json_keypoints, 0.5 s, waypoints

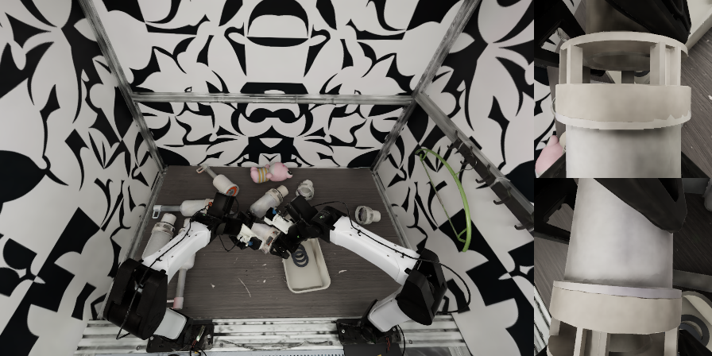R 247 -15 158, 10 48 -87, 80 -56 -21, 79. L 294 59 153, 14 -77 -62, -63 41 -66, 72. Camera -91 66 900, 65 -5 -76, -3 -100 4
{"right": {"points": [234.2, -72.6, 262.9, 206.9, 12.3, 168.5, 286.6, -43.1, 147.8]}, "left": {"points": [276.9, 151.6, 227.1, 264.6, 77.9, 122.7, 322.4, 40.0, 182.7]}}

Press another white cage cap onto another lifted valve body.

{"right": {"points": [216.5, -105.6, 280.7, 187.0, -23.1, 184.6, 266.5, -80.0, 163.5]}, "left": {"points": [277.6, 154.5, 223.6, 273.3, 81.4, 120.9, 323.6, 49.8, 170.4]}}
